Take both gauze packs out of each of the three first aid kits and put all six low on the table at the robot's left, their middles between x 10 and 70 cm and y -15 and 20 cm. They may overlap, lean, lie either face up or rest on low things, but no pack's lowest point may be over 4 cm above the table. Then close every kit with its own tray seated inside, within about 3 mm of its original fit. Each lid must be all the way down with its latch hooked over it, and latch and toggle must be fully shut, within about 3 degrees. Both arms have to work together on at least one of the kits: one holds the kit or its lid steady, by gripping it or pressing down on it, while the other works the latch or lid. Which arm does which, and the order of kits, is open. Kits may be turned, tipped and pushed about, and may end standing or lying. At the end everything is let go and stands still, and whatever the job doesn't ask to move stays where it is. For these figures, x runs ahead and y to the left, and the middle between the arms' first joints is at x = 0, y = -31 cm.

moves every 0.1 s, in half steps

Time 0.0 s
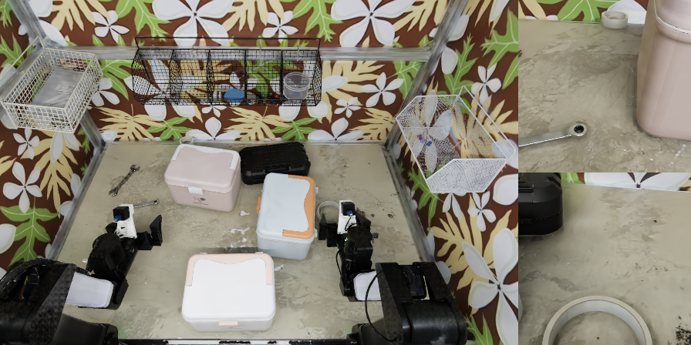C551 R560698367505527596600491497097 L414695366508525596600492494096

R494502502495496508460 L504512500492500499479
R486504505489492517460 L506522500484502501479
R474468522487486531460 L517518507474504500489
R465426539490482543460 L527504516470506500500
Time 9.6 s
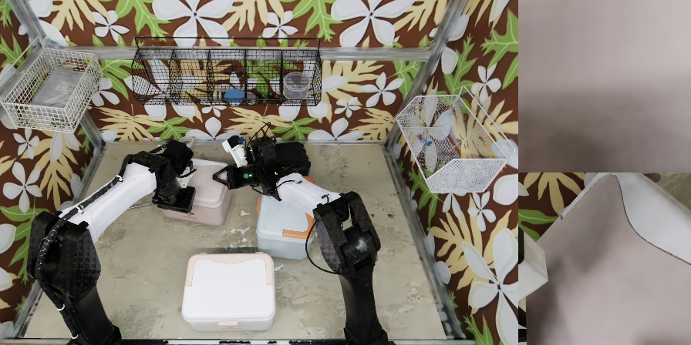C551 R465679387411537525544564563000 L444691368503599515598500481042

R517534489491504491500 L481486458455498510490
R515534487491504491500 L483484466469498508490
R513534489489502491500 L484482475479498506490
R511534489489502491500 L486482481490498503490
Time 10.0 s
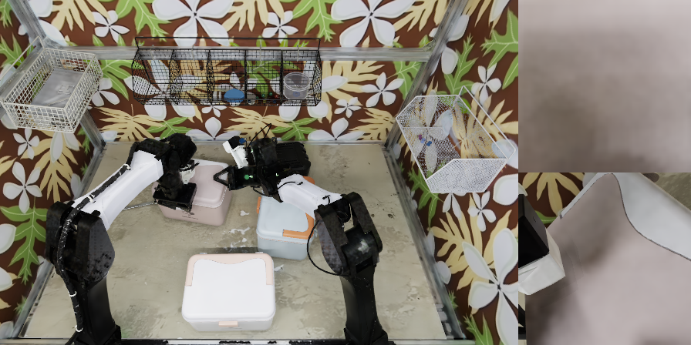C551 R466679387411537526545563563000 L444689367501600503598500481042

R509532491489502491500 L487484485496498504490
R507530491489502493500 L487488487
R507530493489502493500 L487490489
R507530493491502493500 L489490487
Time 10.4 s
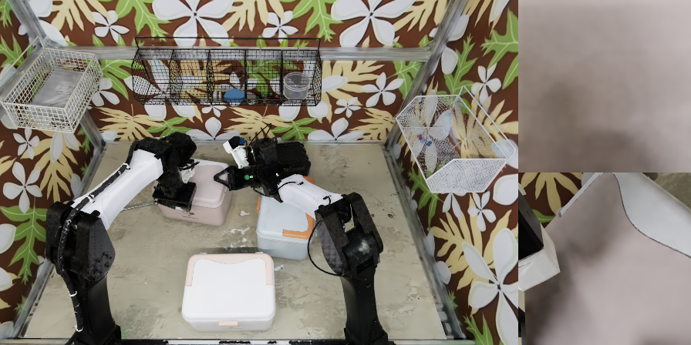C551 R466679387411538526545563563000 L444689367501600503598500481042

R504528494490502495500 L489488487
R504528494490502495500 L489490487
R504530494490500495500 L489490487
R504530494490500495500 L489492487
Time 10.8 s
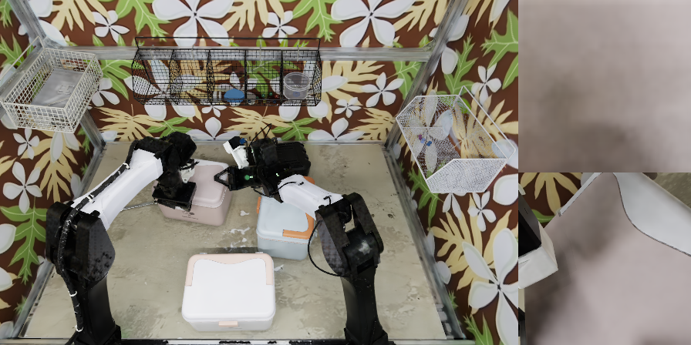C551 R466679387411538526545563563000 L444688367501600503598500481042

R504528494490500495500 L489492487
R502528494490500495500 L491492487
R503530492490500495500 L491492491
R502528494490500495500 L493492491
R502528494490500495500 L493494491
R502528494490500495500 L493494491
R502530494490500495500 L493498491
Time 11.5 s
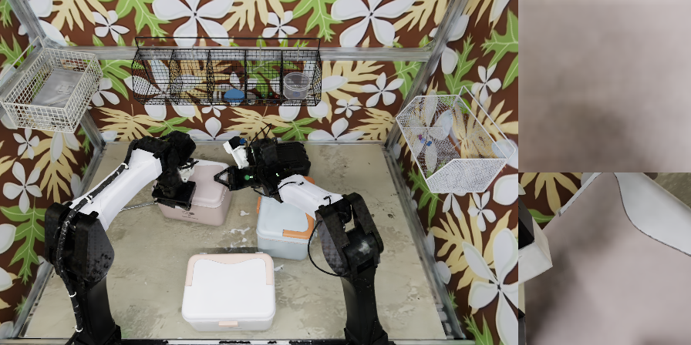C551 R466679386411538526545563563000 L443687367501600504598500481042

R502528494490500495500 L493500491
R502528494490500495500 L493500491
R502528494490500495500 L493500491
R502528494490500495500 L493500491
R502528494490500495500 L493502491
R502528494490500495500 L493502491
R502528494490500495500 L495502492
R502528494490502495500 L495502492
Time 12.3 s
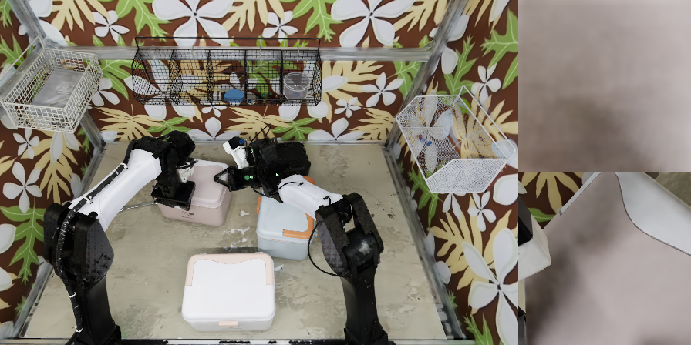C551 R466679386411538526545563563000 L443687367501600504598500481042

R502528496490502495500 L497502492
R504528496490502495500 L497502494
R504528498490502495500 L498502494
R504528498490502495500 L498502496
R504528498490502495500 L498502496
R504528498490502495500 L498502496
R504528498490502495500 L498502496
